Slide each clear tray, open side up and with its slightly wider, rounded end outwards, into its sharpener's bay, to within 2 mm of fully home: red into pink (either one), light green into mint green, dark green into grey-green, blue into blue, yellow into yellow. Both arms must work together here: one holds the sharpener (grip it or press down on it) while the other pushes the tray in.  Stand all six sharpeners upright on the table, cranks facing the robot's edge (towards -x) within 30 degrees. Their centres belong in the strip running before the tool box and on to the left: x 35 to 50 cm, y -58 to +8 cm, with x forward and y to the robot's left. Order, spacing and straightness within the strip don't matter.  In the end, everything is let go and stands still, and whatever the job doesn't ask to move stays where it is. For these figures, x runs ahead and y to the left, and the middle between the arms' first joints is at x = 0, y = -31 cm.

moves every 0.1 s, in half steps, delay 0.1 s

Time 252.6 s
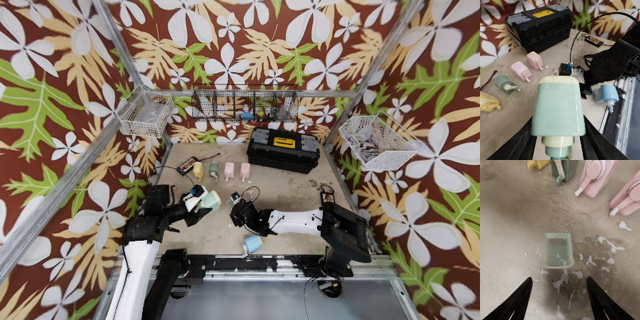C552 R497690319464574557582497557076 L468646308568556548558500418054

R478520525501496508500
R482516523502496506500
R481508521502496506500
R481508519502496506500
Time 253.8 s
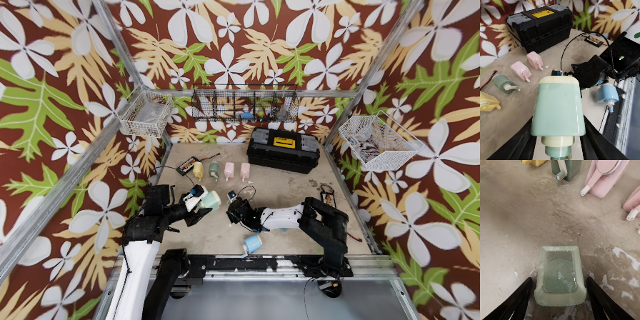C552 R492697325462572558583498556076 L468646308568556548558500418054

R496500506
R496500506
R498500506
hold
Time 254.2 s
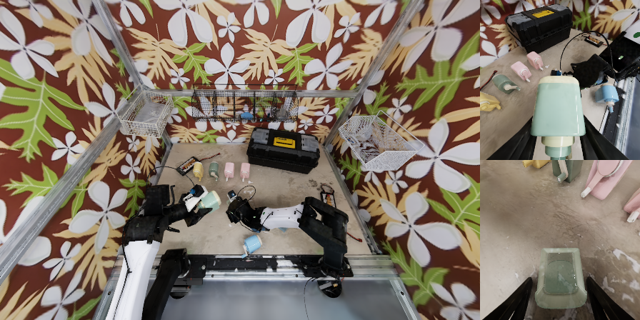C552 R492697325461572558582499557076 L468646308568556548558500418054

hold
hold
hold
hold
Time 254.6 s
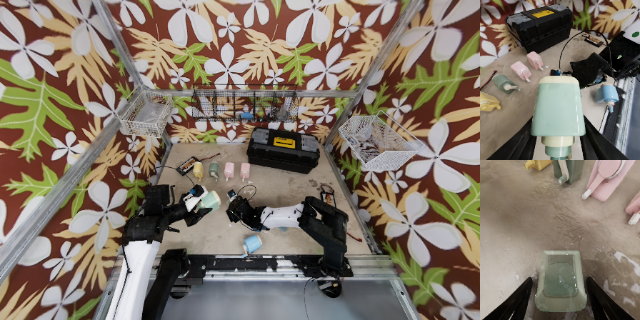C552 R492696326460572557581499558076 L468646308568556548558500418054

R502504498
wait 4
R502500498500500500460
R502500498500500500460
R502500498500500500460
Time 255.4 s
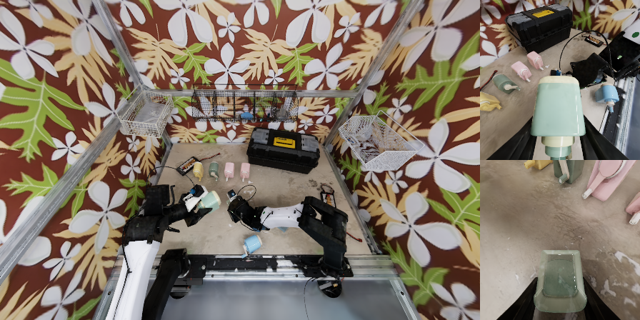C552 R491697326460572557581500558052 L468646308568556548558500418054

R504502498500500500460
R502502498500500500460
R502502498500500500460
hold
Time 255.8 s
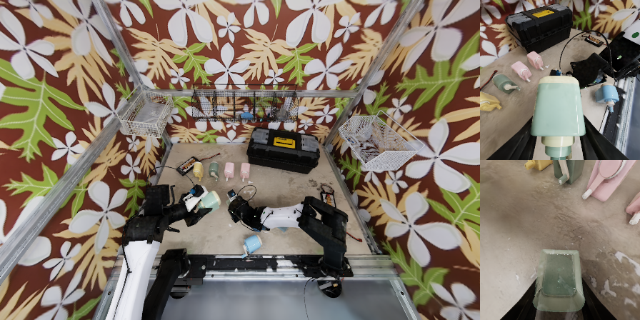C552 R491697326460571557581500558052 L468646308568556548558500418054

hold
hold
hold
R502488498
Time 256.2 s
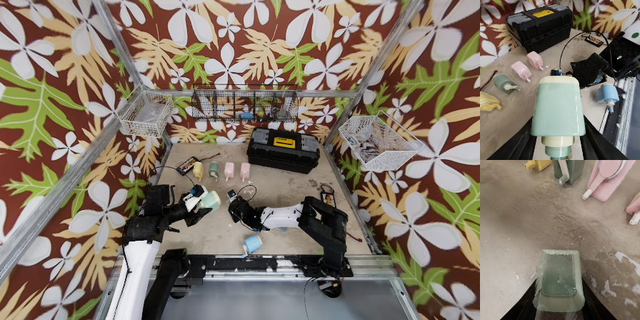C552 R491697326459571557581500558052 L468646308568556548558500418054

R502476500
R504446498
R506418496498498498490
R500410498
R505398492504488506490
R518402479504476506490
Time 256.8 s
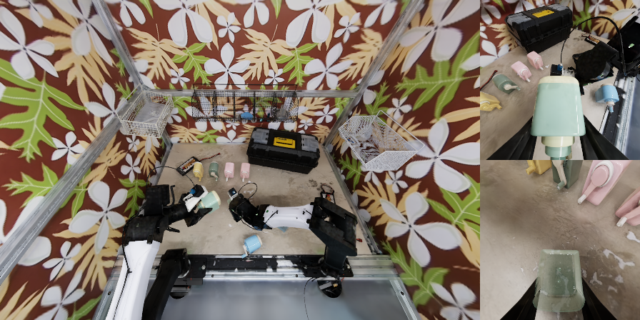C552 R493690325461573556581499558053 L468646308568556548558500418054

R532412470502470504490
R547432461502466502490 L506504496500506500490
R556452452502464502490 L512506495500510500490
R562470440500460500490 L519508491500516500490
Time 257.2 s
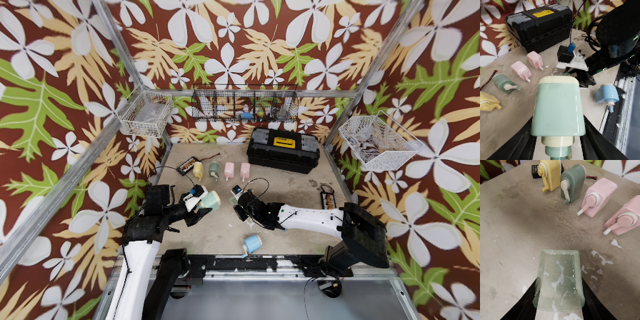C552 R499678321452571552574500568053 L468646308568556548558500418054

R539476457500468500490 L517508493500514500490
R535474458502468504490 L533514484500522500490
R541480453504464504490 L548518477500530500490
R558486440502460504490 L560526472500536500490
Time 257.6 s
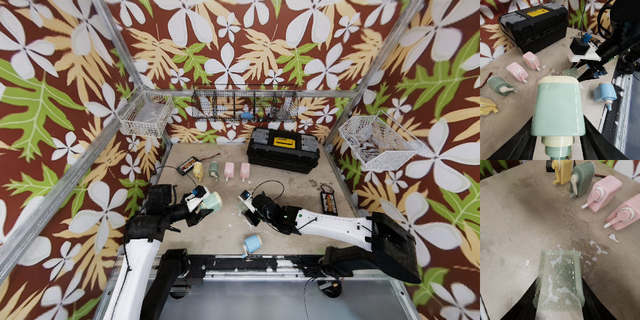C552 R510677312445572543561499579053 L472646306571556542550501413054

R537478456504468506490 L541526483500524500490
R533476456503466508490 L547532483498522500490
R540484449502464506490 L558534480500524500490
R558490438502460504490 L574540471500530500490
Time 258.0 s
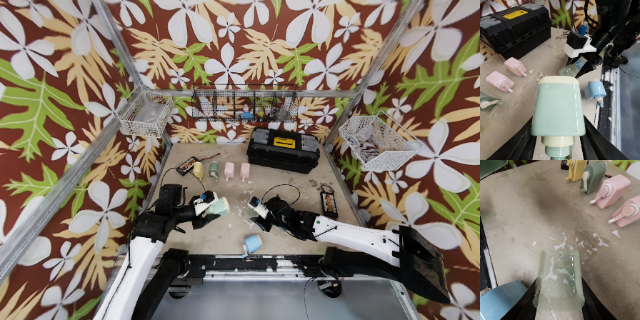C552 R517675306439570537551500586053 L479649303576557531538501407054

R540486451502468504490 L551532484500520500490
R538486449502464504490 L551530490500516498490
R544494443500462504490 L557530488500520498490
R561496434498458502490 L572538477500526498490
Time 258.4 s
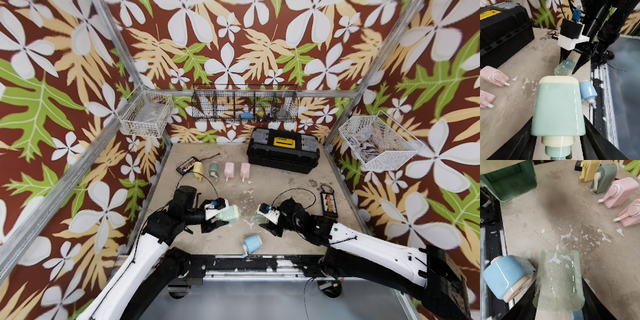C552 R526674300433569529539499592053 L488653298580557519523500403054

R542494443498464504490 L553530486500518500490
R530494446498462502490 L547524491502518498490
R524500448496462502490 L545520493504518498490
R525500452496466502490 L547520489504522496490
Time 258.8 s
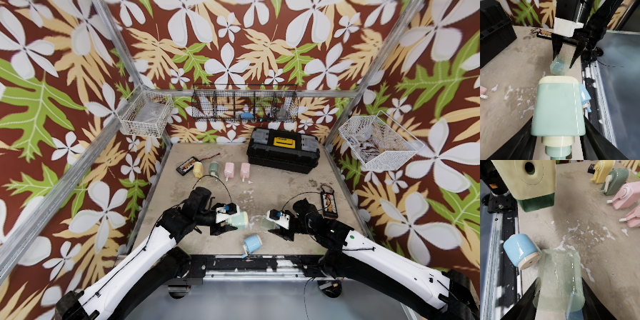C552 R533673294429568520526498597053 L497658294581558507510497401054

R521496453496468504490 L543520485504522496490
R513492461498474504490 L529514490504514496490
R498492470496478504490 L523512490504514496490
R486488477498484504490 L519510489504516496490
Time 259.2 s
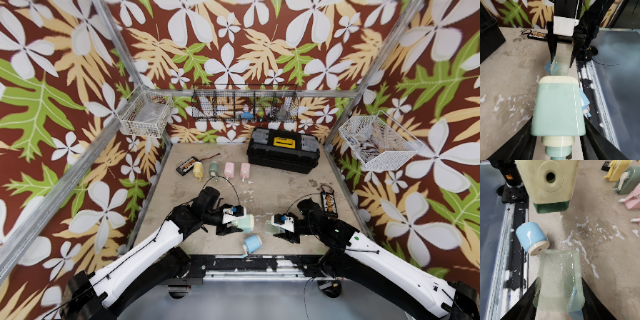C552 R537674290428568512516499599053 L502660293582558500502497400054

R479484482498488506490 L519514487502516498490
R475478488500490506490 L521510485502518496490
R478476494500492506490 L517504485504516494490
R476472500501494508490 L515498489504514494490
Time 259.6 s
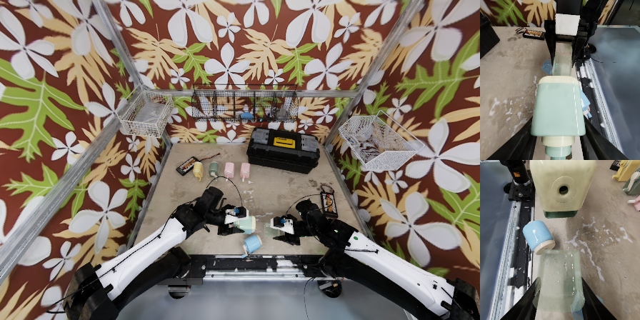C552 R536675288428569508511500599053 L504662293581559497498497400054

R472466504503498508490 L511496491504510494490
R472464504503498510490 L511496489502510494490
R475466506505498510490 L511496491502508494490
R483468511505500508490 L511496491502508494490
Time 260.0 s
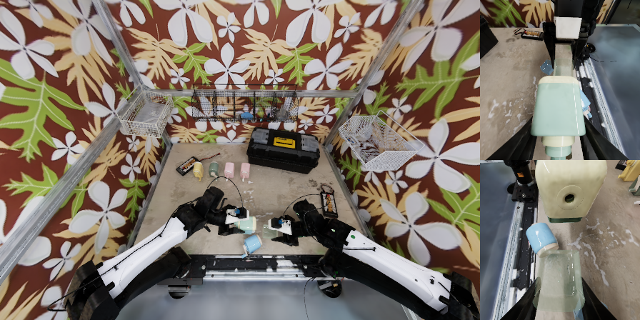C552 R534674287428569505509502600053 L504662292581559496496498400054

R485470509505500508490 L507496492500506496490
R487470509504500506490 L504500494
R487472507504500506490 L500502496
R490476505504500506490
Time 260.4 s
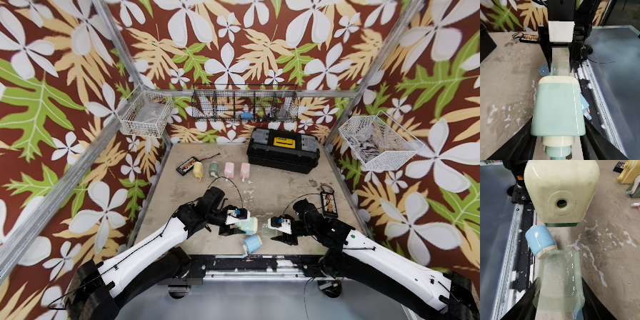C552 R533673288427568506510501600053 L505661292582557494493499400054

R494488502
R498496500
hold
hold
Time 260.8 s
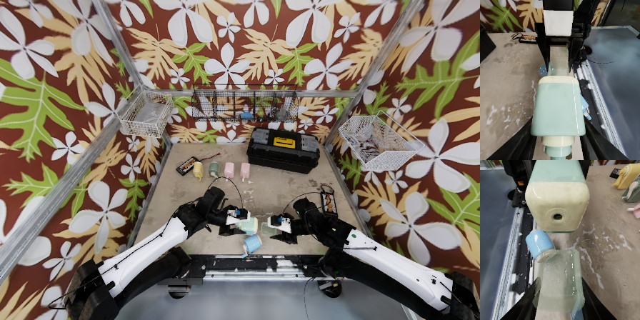C552 R532671289426567507510500600053 L505661291582557494493499400054

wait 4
R490500499502494498490
R482502503504492494490
R476500502504492494490
R477502506504496496490
R479500509
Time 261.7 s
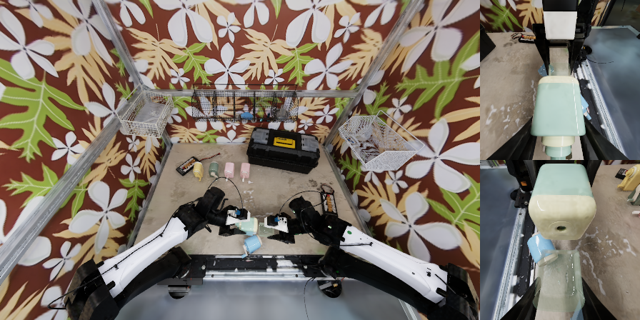C552 R529671288427568503506501600053 L505661291582557493493499400054

R479494509
R483496509
R489498509
R493500510
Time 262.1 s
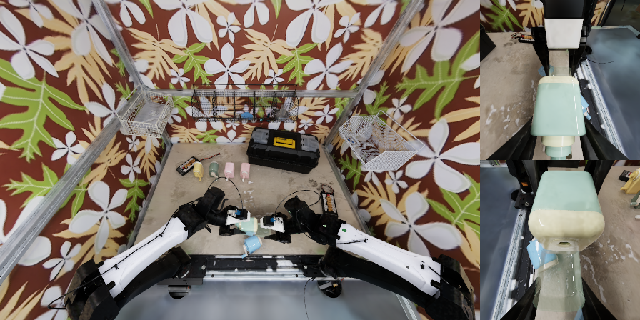C552 R526671288427568503504500600053 L505661291582557493493499400054

R493500508
R492500505
R496498506
R498494506
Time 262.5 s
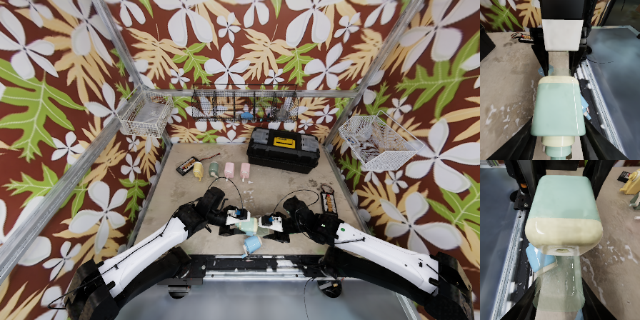C552 R525671289427568503505500600053 L505661291582557493493499400054

R502490506
R502492504
R504496502
R502496502
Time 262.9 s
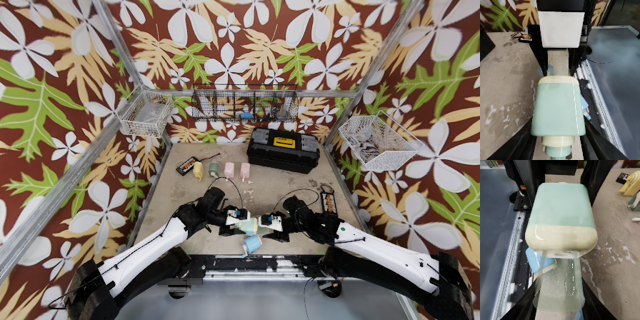C552 R524669289427568504505499600053 L505661291582557493493499400054

R502496502
R502496504
R502496504
R502496502
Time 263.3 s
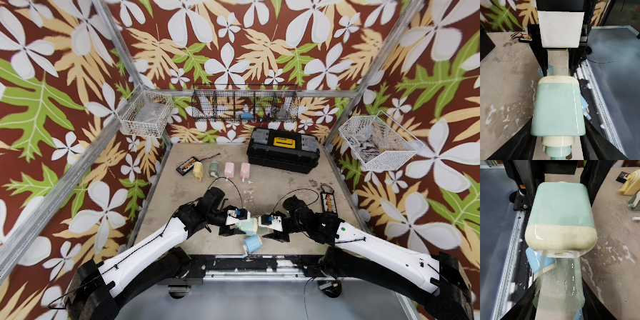C552 R524669289428569504505499600053 L505661291582557493493499400054

R500496502
hold
hold
R496496502496500502490
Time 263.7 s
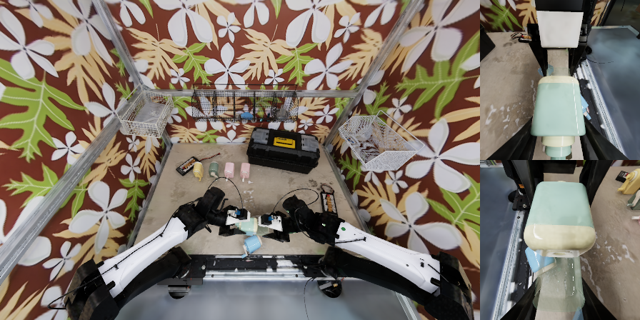C552 R524669289428569505506499600053 L505661291582557493493499400054

R492496501490500501490
R492496503496500502490
R490496503502498502490
R490496499510498503490
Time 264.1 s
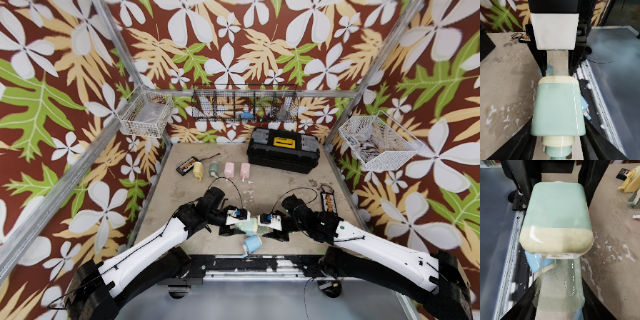C552 R524669289429570504506501600053 L505661291582557493493499400054

R490496501514500501490
R490498499508500503490
R490498499498500504490
R490498501492498505490
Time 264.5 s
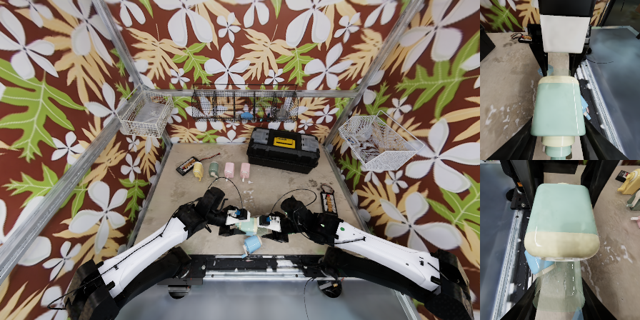C552 R523669289429571506506497600053 L505661291582557493493499400054

R488498503488498505490
R486498503494496504490
R486498503502498500490
R482498501
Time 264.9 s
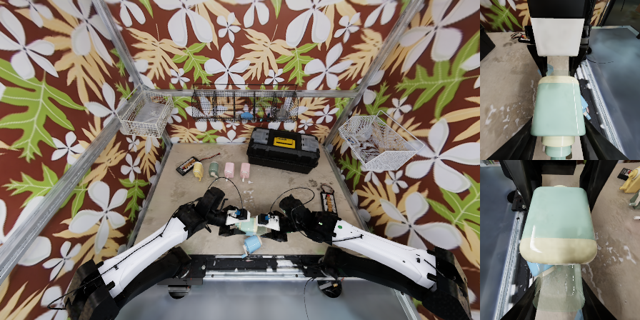C552 R522669289429571504506500600053 L505661291582557493493499400054

R480500505502500498490
R482500505
R481502507
R484502505
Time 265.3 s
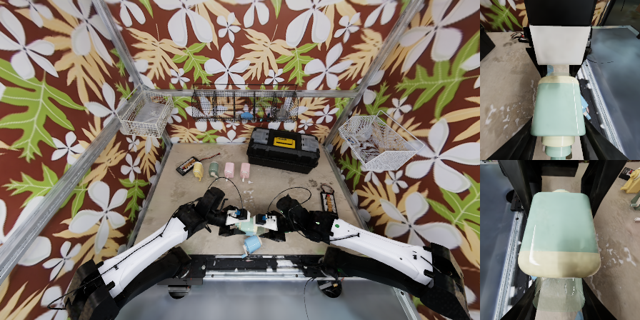C552 R521669289431572504506500600053 L505661291582557493493499400054

R482502505
R480504505
R484504505
R488502503
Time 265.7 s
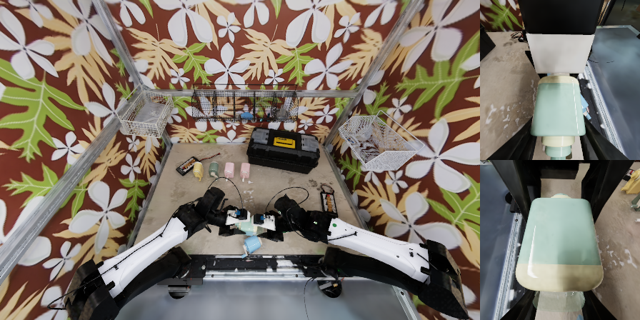C552 R519669289430572505506500600053 L505662291582557493493499400054

R494502504
R496502504
R496504504
R496504504
R496502504
